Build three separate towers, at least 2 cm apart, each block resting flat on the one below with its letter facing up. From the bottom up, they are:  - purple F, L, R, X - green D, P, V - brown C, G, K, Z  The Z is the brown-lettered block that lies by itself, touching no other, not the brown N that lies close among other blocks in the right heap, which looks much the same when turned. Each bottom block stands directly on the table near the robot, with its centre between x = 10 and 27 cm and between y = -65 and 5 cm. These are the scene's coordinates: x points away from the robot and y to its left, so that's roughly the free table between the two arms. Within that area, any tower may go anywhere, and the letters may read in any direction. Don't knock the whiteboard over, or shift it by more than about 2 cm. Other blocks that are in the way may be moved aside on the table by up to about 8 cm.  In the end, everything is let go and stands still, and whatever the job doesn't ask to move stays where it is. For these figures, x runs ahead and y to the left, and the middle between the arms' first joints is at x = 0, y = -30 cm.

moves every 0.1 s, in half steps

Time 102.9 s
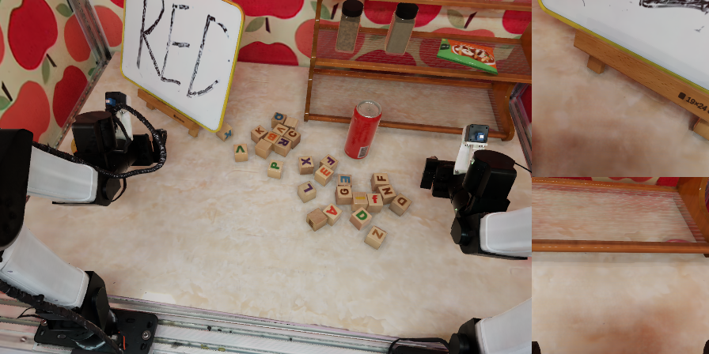C555 R601656367526540588597486478095 L433658385506548588600493497096

R494502483490496502460 L501486491494504502460
R487502466478492504460 L504474481491506504460
R480480448470488505469 L509456460482510505469
R474462437466484506490 L514444448479512506489
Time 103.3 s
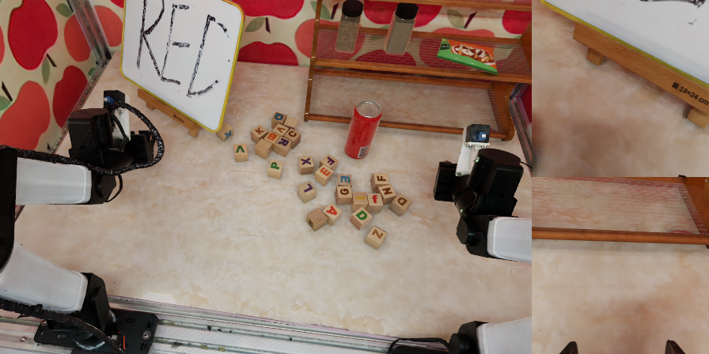C555 R599653363522546586597486482049 L433654382507552585600494495049

R480474448471488507495 L513462455479512506494
R471466440466486506500 L526460450475512507500
R461462425459486509500 L538454443469514509500
R444432421460484509500 L557424448474516510500
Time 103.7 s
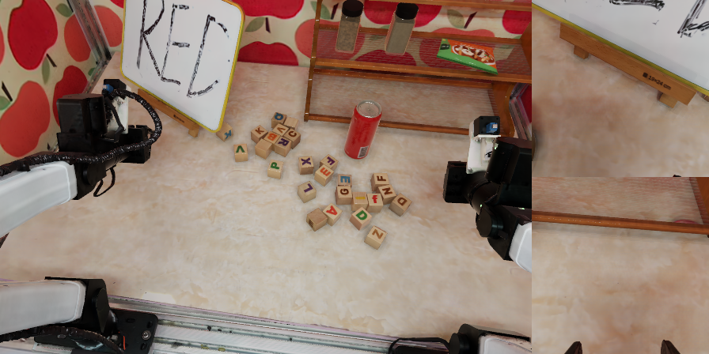C555 R595643355516556581599487489046 L439644375512559580599495489046

R432412423465482509500 L563404457478516510500
R426438430459482509500 L562432466473512513500
R430466433454486509500 L561462468466510513500
R446488441458492507500 L543486473468504512500
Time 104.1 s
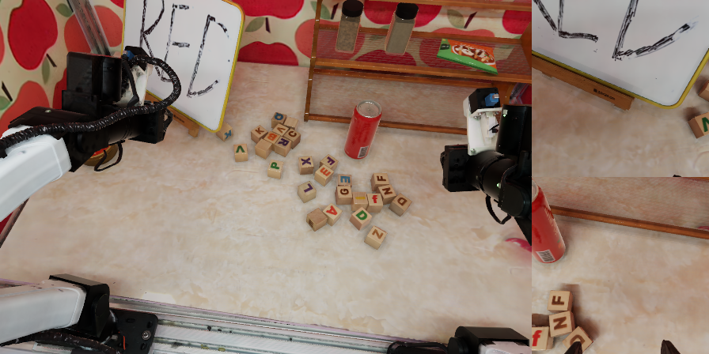C555 R583628349505566575599490503046 L452630373518566573597498478046

R440476444460492507500 L549480477470506511500
R434456446462492508500 L561462479472508511500
R429442454468492506500 L567446485476510511500
R435444458472492506500 L565448486480508510500
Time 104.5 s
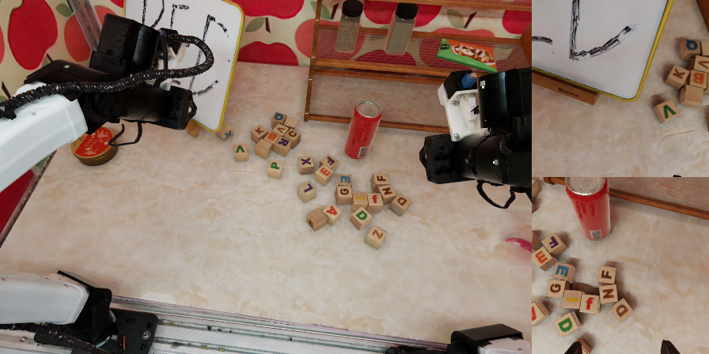C555 R569619344495576565599495514046 L464622371521574563595499469046

R446460459474496504500 L551464483478506510500
R453466466475496503500 L550470485478506510500
R456464474481496501500 L554468490478508510500
R461464481485496501500 L553466493482508509500
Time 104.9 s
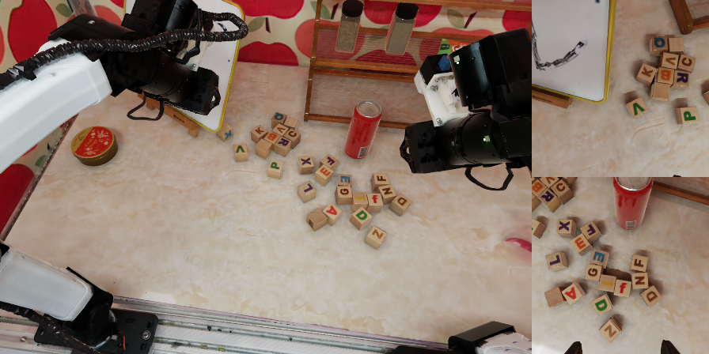C555 R559612341488581557598499521046 L476616371523580555593499463046

R471476485489498500500 L545470494486506508500
R484486491491500499500 L531476492488504507500
R493494494493502498500 L524482495489502506500
R495492498497500497500 L518484497491500505500
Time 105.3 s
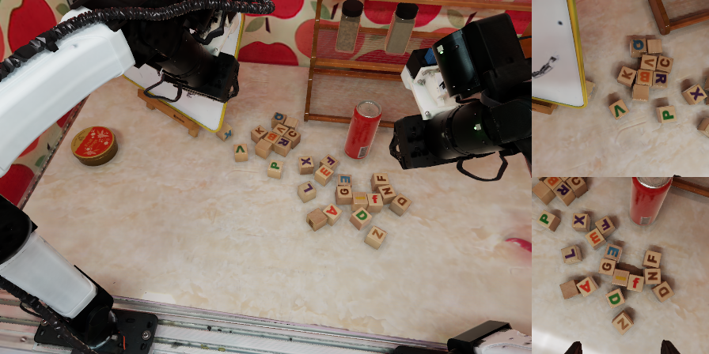C555 R555611340487584553597500524046 L483611372524583550591499459046

R493490498 L514486497493500505500
R496488500 L505492496495500504500
R500490500 L504494499
R504490500 L507494502
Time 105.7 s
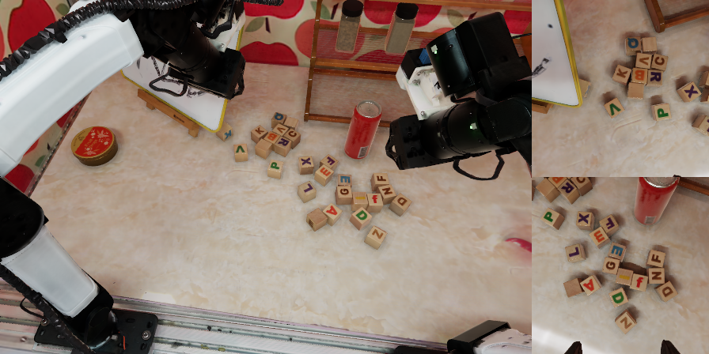C555 R554611339486584552597500525046 L485610372523585548591499458046

R504490500 L513492506501500502500
R504490500 L515492507
R504490500 L514492508501502502500
R504492500 L507492506
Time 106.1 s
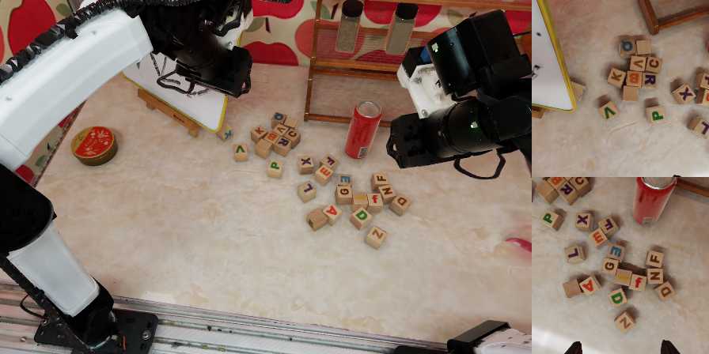C555 R554610340487584553597500524046 L488610373524585547590499457046

R504496500 L502492506
L498496501
L498494501
L498494501
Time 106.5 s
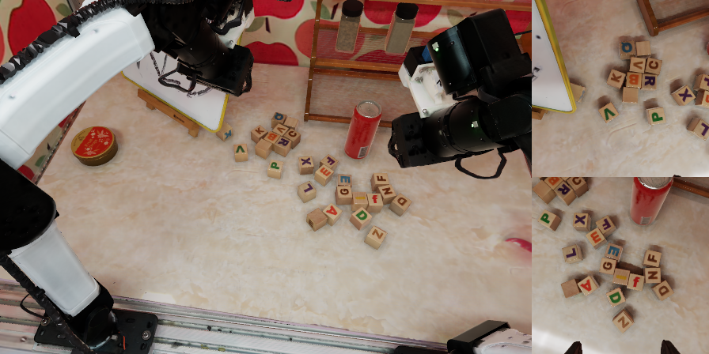C555 R555609339488584553597499524046 L488610373524585547590499457046

L498494501
L498496501
hold
hold
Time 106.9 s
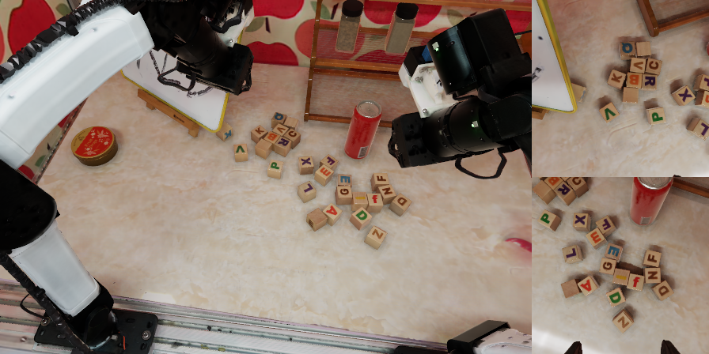C555 R555609339488584553597499524046 L488609373524585547590499457046

hold
hold
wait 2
L511504502500506500500
L520508503501514502500
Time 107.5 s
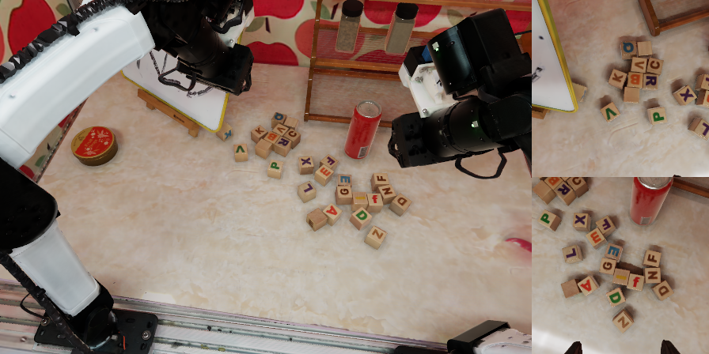C555 R555609339488584553597499524046 L488610373523585547590500456046

L537522503501526504500
L551534504501536504500
R499498496503494503493 L562548504499546503500
R498496490506490504493 L568562504498552505500
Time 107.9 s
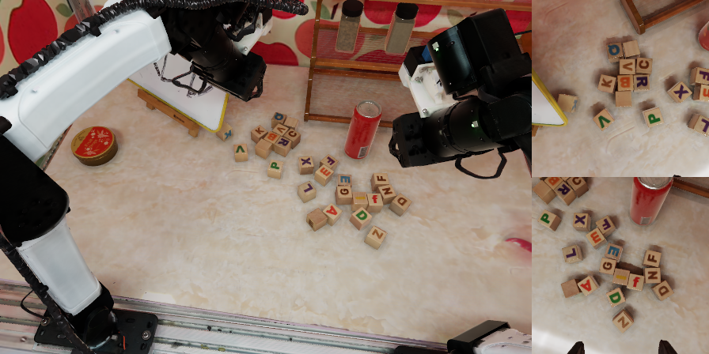C555 R555609339488584553597499524042 L494614374526586544583504444046

R499514485505482502495 L569576502494554507500
R501536485503478501500 L570580499494556507500
R501568487497472497500 L565580497494556507500
R496584491496466495500 L562578496493556505500
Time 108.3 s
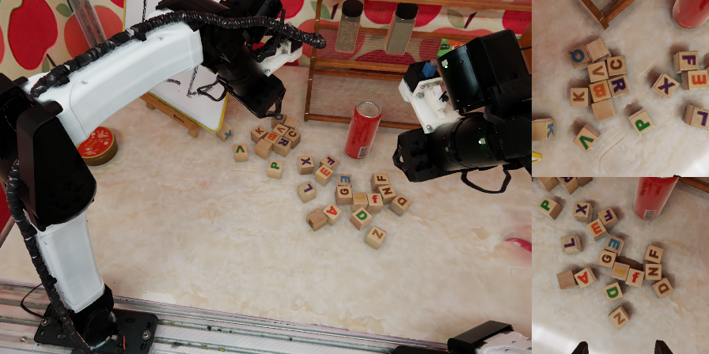C555 R556615337485584551595498532039 L503626375531589533566505425046

R494562496499472498500 L545556496496542501500
R491558499499472498500 L538548494496536500500
R489560506500472500500 L534540494497534499500
R491582504495472498500 L536548495496536500500
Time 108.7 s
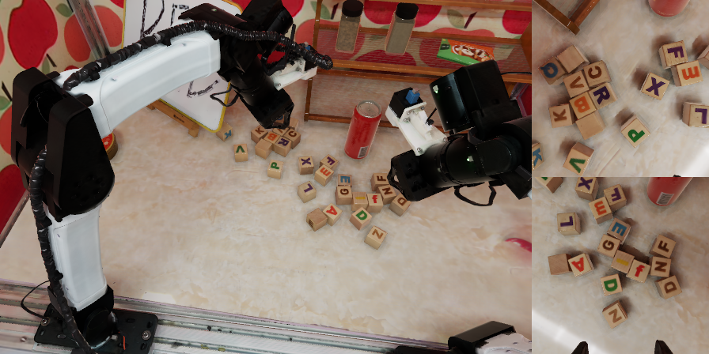C555 R557626336482587546591497542039 L507633375533591527553506415046

R492568501495476498500 L532544494496530500500
R489570504495476498500 L534546494494532500500
R490576508495476498500 L535544495496534500500
R491586505493476498500 L537544497496536500500
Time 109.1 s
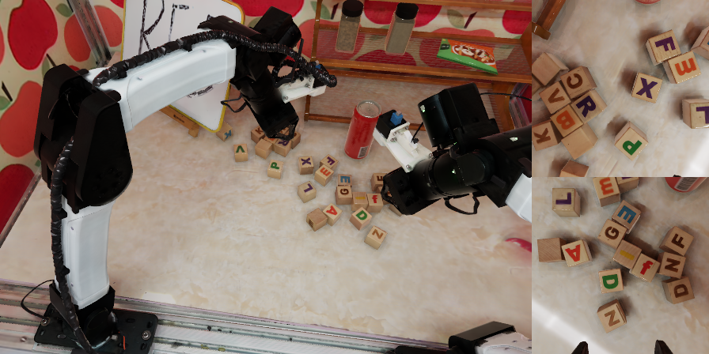C555 R557638337481589541586496551039 L510641375532593520540505409046

R491586505490478497500 L536552495494538500500
R488574507491478499500 L535552495494538500500
R486564508494480500500 L532546494495534498500
R489548504494486502500 L524532491495526498500
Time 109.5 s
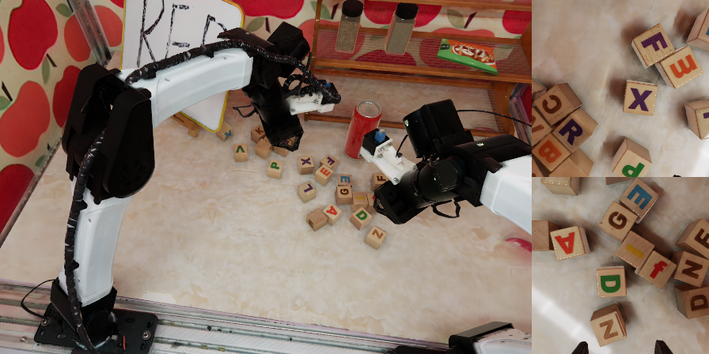C555 R556648338480592534582496558039 L514650376531594513526504404046

R491540499494488502500 L522526491494522496500
R491536499494490502500 L524520495496520495500
R493540494493490503500 L521522494494518496500
R495540491492492501500 L519524493494516496500
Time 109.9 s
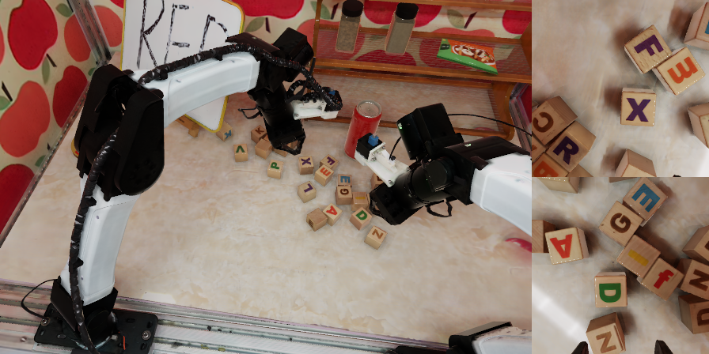C555 R555652339480592532580496560039 L516653376532594510519504402046

R494534489493492503500 L516522492492514497500
R494532489493494503500 L515520490492510497500
R494532485492496501500 L514518491492506497500
R495534482490496502500 L513520489492504497500
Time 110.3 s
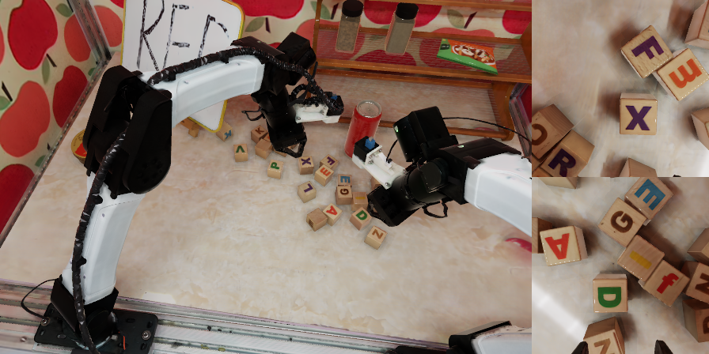C555 R555655340480593531579497561039 L517656377531595509516504401046

R497530482490496502500 L511516489492504497500
R498524484493498503500 L509512490494504496500
R496520484493496503500 L510508492493502494500
R496518484494496502500 L510504492495502493500
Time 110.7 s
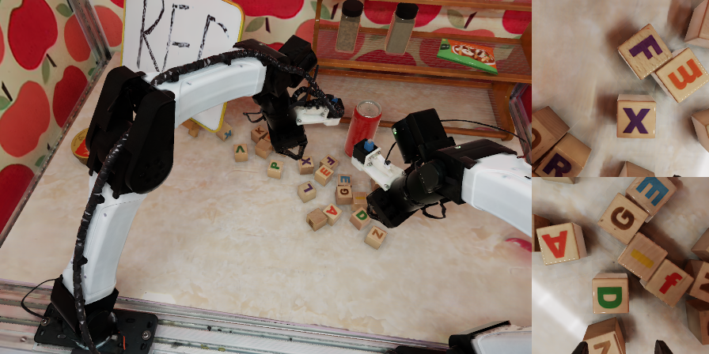C555 R555656340480593530579497561039 L517657377531595508516503401046

R495518482493496503500 L510504492495502493500
R495518482494496502500 L507504491493502494500
R496514484494496502500 L505506490494502496500
R496508491 L503506490
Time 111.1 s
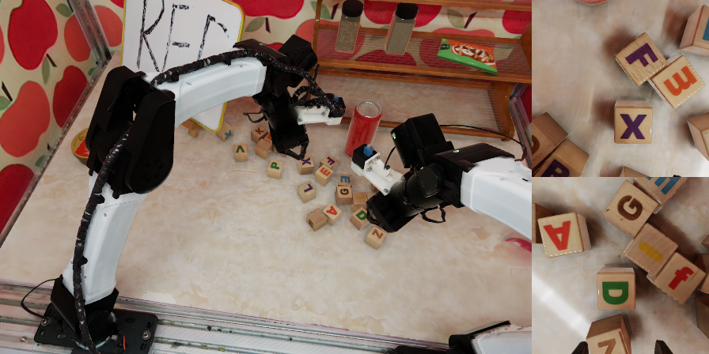C555 R555658338479594528578499562039 L518657376533594507515502401046

R499502496 L500508494
L498508494
L497506497
L497504499
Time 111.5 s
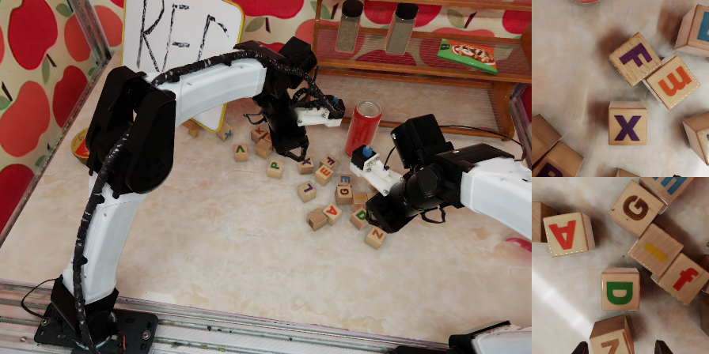C555 R554658338478594527578500563039 L518657375533594505515500401046

hold
hold
R495514510503500501500 L509516501502502499500
R490526519507498502500 L518530502
R490536514503498501500 L516540498
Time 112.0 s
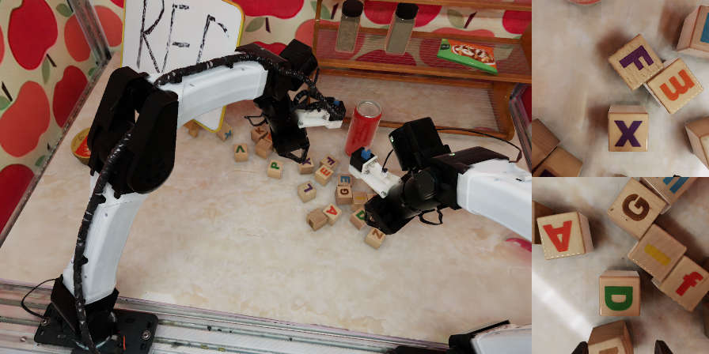C555 R554661338478594527578500563039 L519660375534594505514501401046

R492536507500500500500 L513544495499502503500
R492518507 L507528497
R494506507 L506510504
R495498508 L504500505
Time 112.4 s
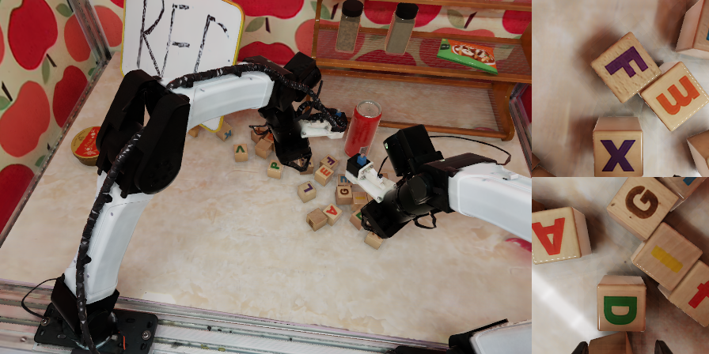C555 R554665338478594526577500563039 L520665374533594504513499401046

R496498506 L501496504
R498498505 L501496504
R497498503 L501496504
L501496502
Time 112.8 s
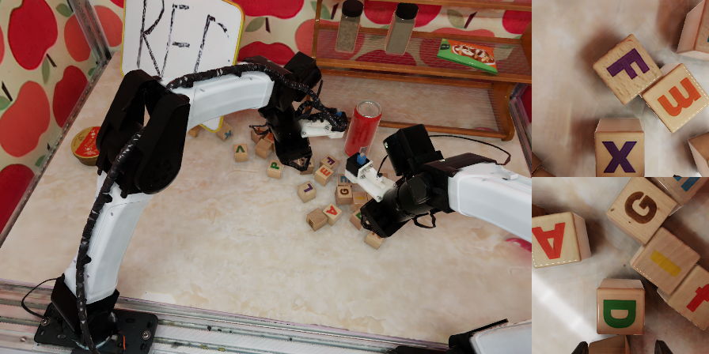C555 R553665339478594527577500564039 L521665374533594504513500401046

L501496502
R496508512504502500500 L509514507504498499500
R491518523507502502500 L519530512505498496500
R491530523507500502500 L518544508502498499500
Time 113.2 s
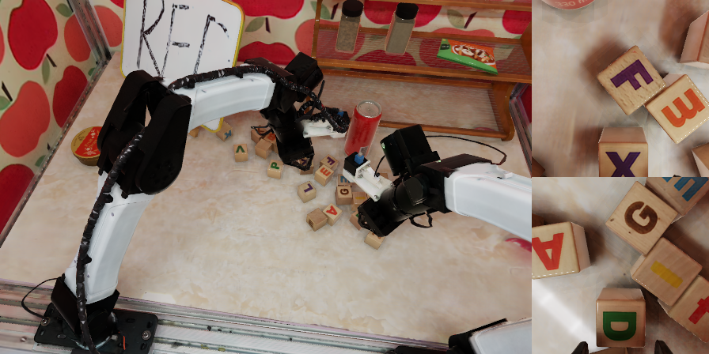C555 R552667340478593528577500563039 L523666375534594506513501401046

R492538518 L511556502
R495532508502500499500 L504542499
R497526503499500498500 L500522500
R499512503 L500506504
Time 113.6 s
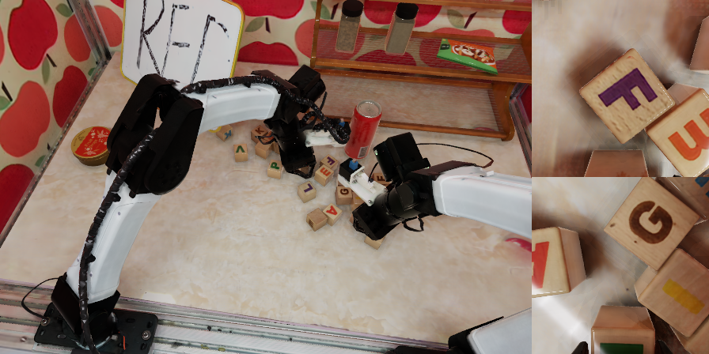C555 R551672341477594527577500564039 L524672375534594505513500401046

R503506503 L500502504
R503502501 L497504503
R504502500 L496504501
R504502500 L496504501499500503472
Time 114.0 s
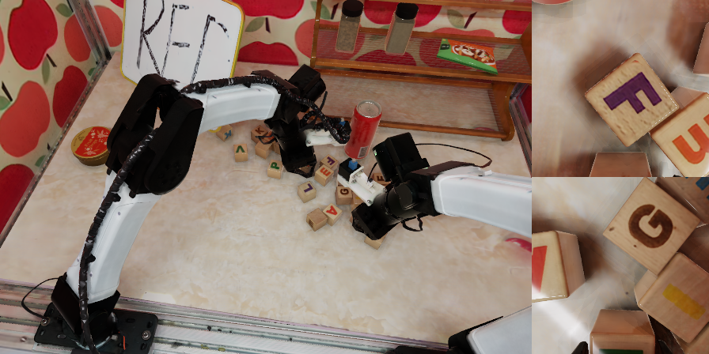C555 R551672341477593527577500564039 L524672375534594505513501401040

R504502499 L496504501499500503472
R504502499 L496504501499500503485
R504502499 L497502499499500503489
R504502499 L497502499499500503489
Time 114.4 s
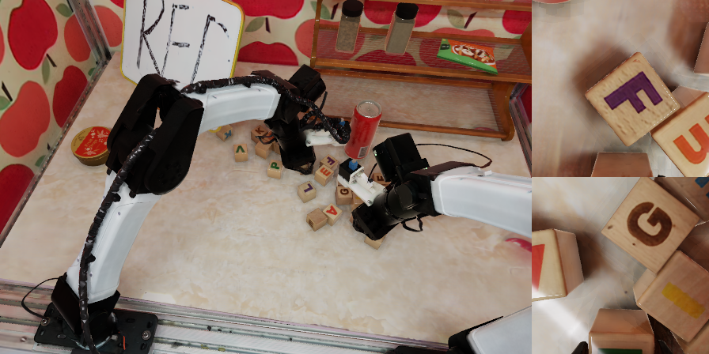C555 R551672341478594527577500564039 L524672375534594505513501401030

L497502499499500503489
R502502499500500500479 L501472502502500499490
R500500500500500500479 L504442505505500496490
R501500502500500500489 L505430507508500493490
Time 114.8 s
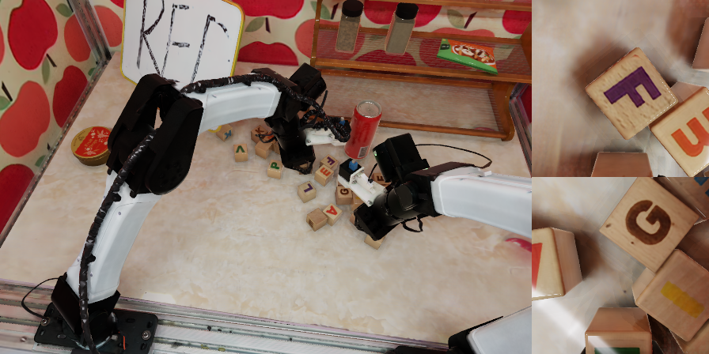C555 R551672341478594528577499564030 L523671375533594505514500401030

R500480504503500501489 L506416504508500493490
R498458507505500502489 L503404501506502493490
R500440500501500502490 L494384496509502490490
R501424497500500500490 L485374489512502487490
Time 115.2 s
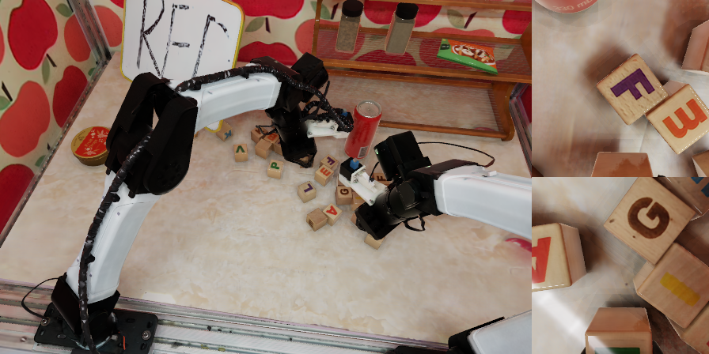C555 R552669341478594527577500563030 L523664375532594505514501401030

R502414493 L460394468512502487490
R506416481498502501490 L442420454511504489490
R507428474 L441446458509504490490
R511440451 L446466469511504489490
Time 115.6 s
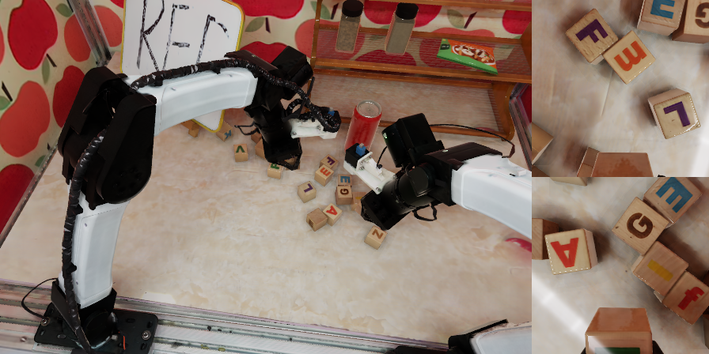C555 R552659339478593528578499563030 L514656366532594505513501401030

R516450430496502500490 L446476476512502487490
R516458419 L447482473512502487490
R520476407492502497490 L464490484514502486490
R523492402490504495490 L481498496515502484490
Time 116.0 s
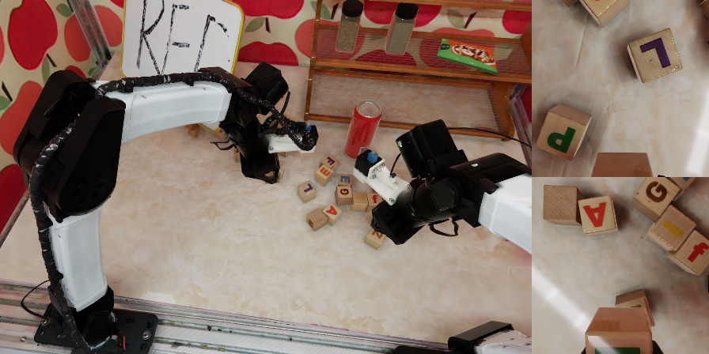C555 R554652328478593529578499563030 L504660360532595505514501401030

R524496399490504495490 L493510503514502486490
R524496399493504498490 L495528504509502490490
R524498399496506500490 L500540504503502492490
R519502416496506500490 L503534507503502492490
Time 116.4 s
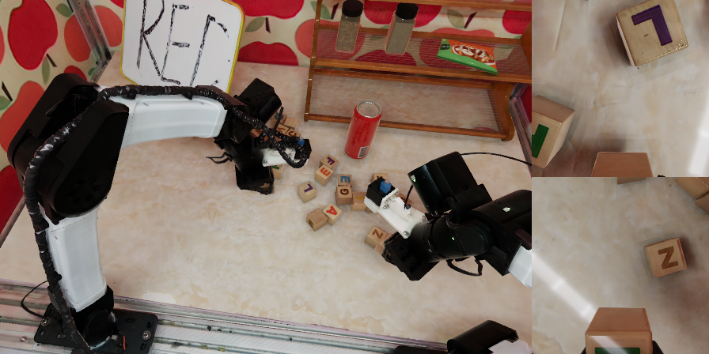C555 R556651314477593528578500563030 L502667358532595506514501401030

R511510427498504501490 L500534504500502496490
R504518437503502501490 L497528499499502496490
R496534456503500501490 L500510500
R493542481501500502490 L501500504502502493490
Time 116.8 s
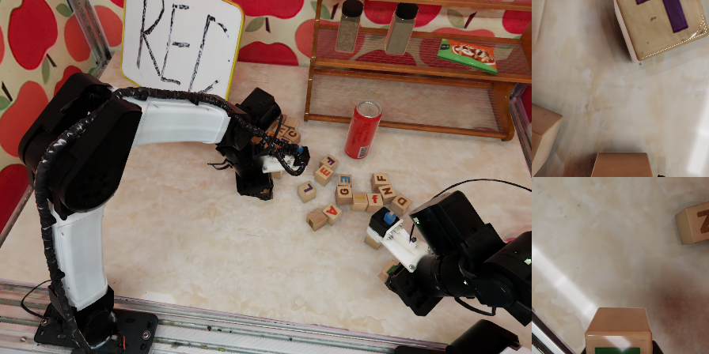C555 R556655304475593529576500565030 L501672358531595504514500401030

R497538499497502499490 L501498502502502495490
R498532505499502498490
R495510508
R495500510
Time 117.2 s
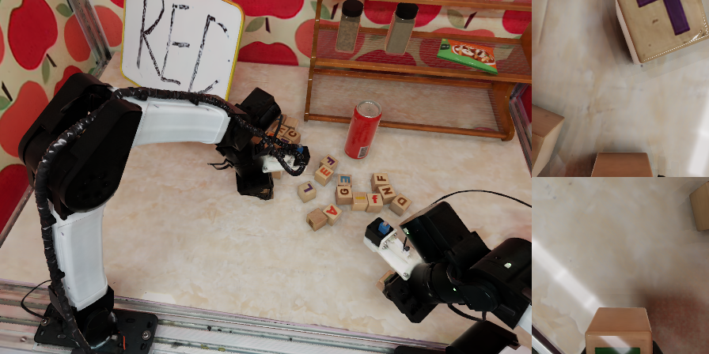C555 R556661303478594526577500564030 L502672358531595505514500401030

R495494508 L498498501500502496516
R497494508 L497500499501502497516
R498494505 L497498499499500498513
R498496505 L503492503
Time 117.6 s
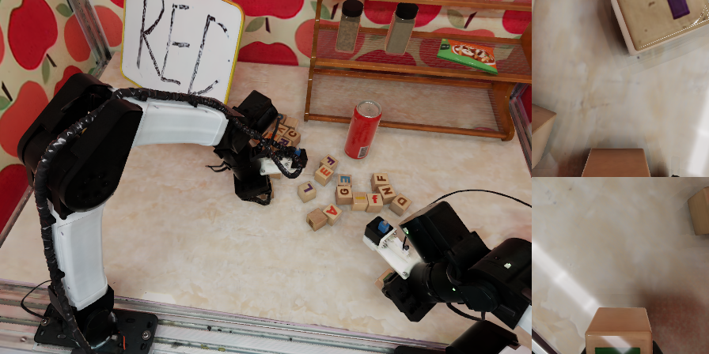C555 R556661304477594527577500564030 L501673358531595504513500401045

R498496505 L506488504
R497496503 L506488504
L509462507504500494500
L513434512508500493500
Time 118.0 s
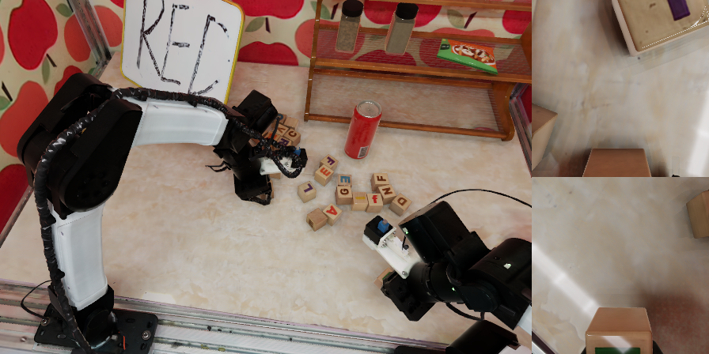C555 R556661304477593528577500564030 L501672358532595504513500401045

L508416510506498493500
L502410506505494496500
L499408498499476498493
L496412495494460502493
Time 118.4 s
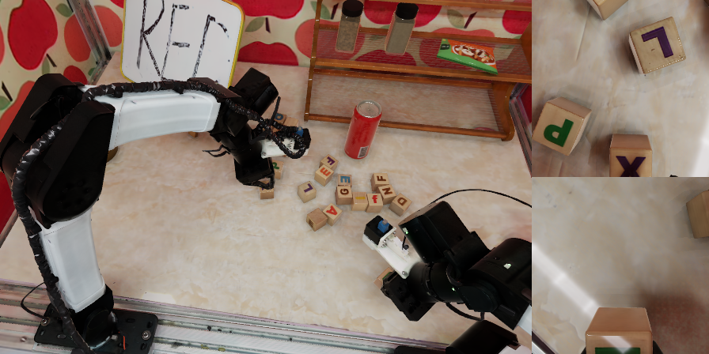C555 R556661304477593528577500564030 L502659360535593509518503402041

L516428498491448505500
L533446502492442507500
L556460500494442507500
L562474504492442507500
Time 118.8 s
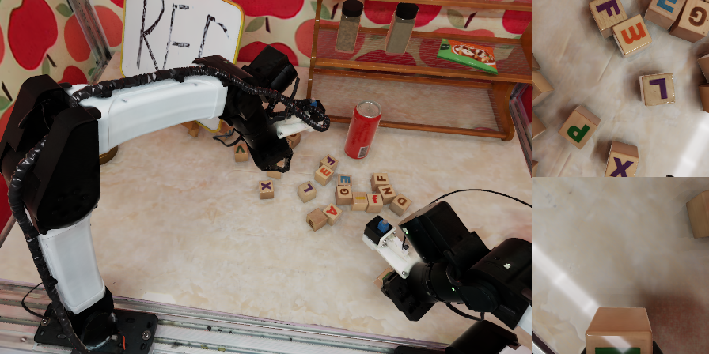C555 R556661304477593528577500564030 L510647361535592516539501408039

L541494506492454507500
L542504510494454507500
L549508511496454506500
L544506515498460507500
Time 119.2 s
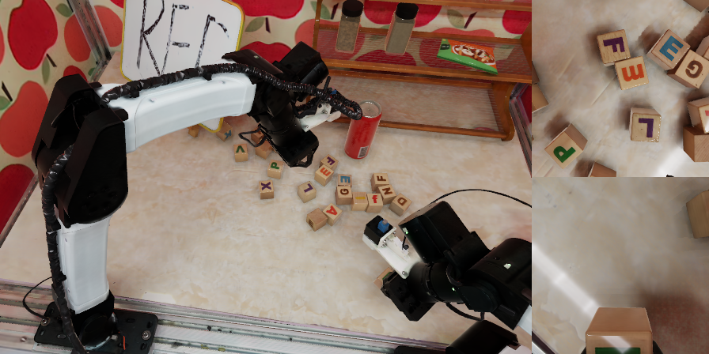C555 R556661304477593528577500564030 L520646362532593519556498417039

L547520512500464504500
L538530509500466506500
L539534513500468506500
L527528515502474506500
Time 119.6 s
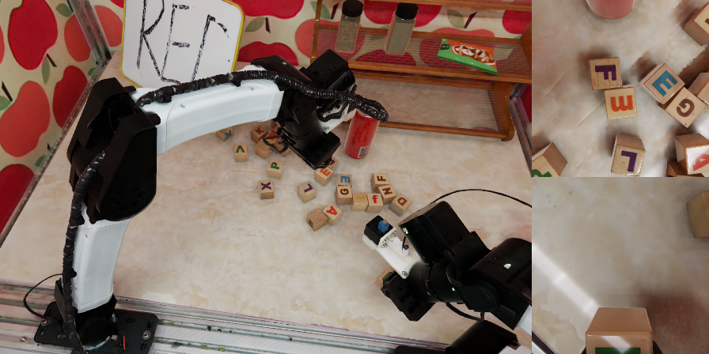C555 R556661304477593528577500564030 L527649363529593522566498425039

L516528513502478506500
L508530510502482506500
L511530511502484506500
L512532510504486505500
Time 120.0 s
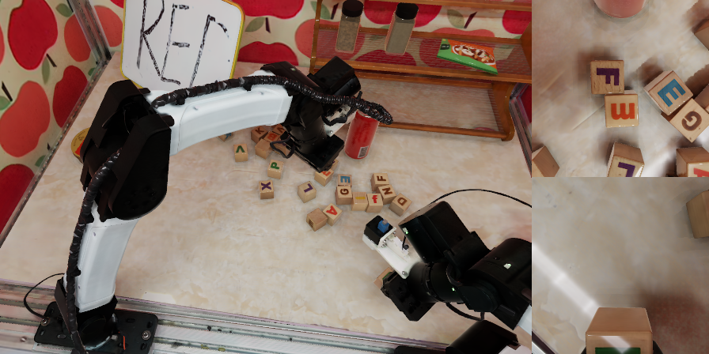C555 R556661304477593528577500564030 L528652363526594522570497429039

L514528510503488503500
L512520510505490502500
L510522509506494504500
L507526508504496505500
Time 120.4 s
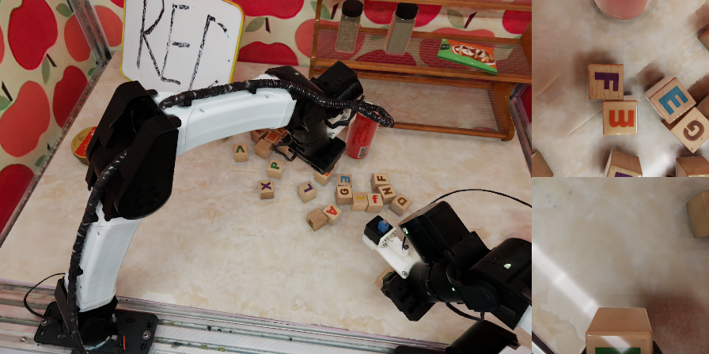C555 R556661304477593528577500564030 L529654364526594523572497431039

L507530506503498507500
L504526505503498507500
L503522503502498506500
L504514505504498505500
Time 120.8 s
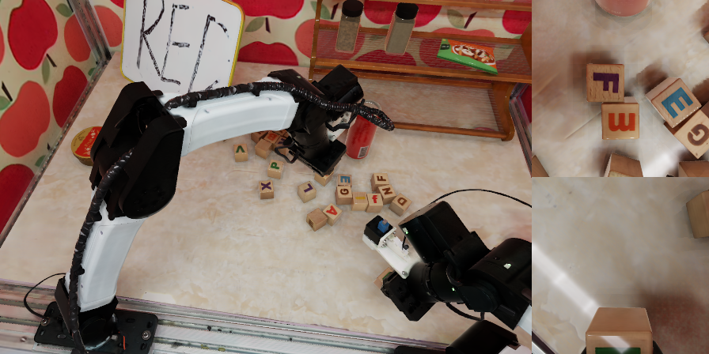C555 R556661304477593528577500564030 L530656364525594522572497431039

L504512505504498505500
L503512503504498505500
L503512503504498505500
L503510503503498503500
L504506505
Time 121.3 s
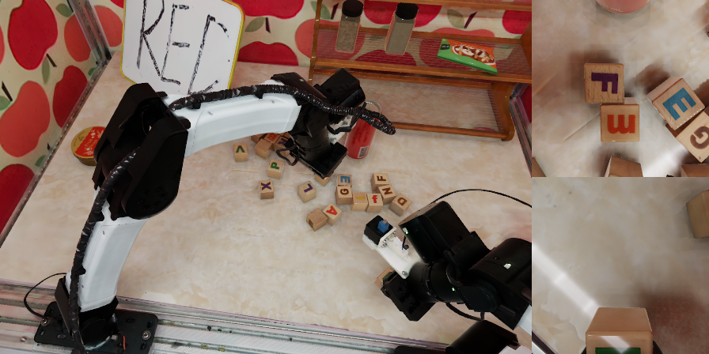C555 R556661304477593528577500564030 L530657363523594523572499431039

L502502506
L501498504
L501496502
hold
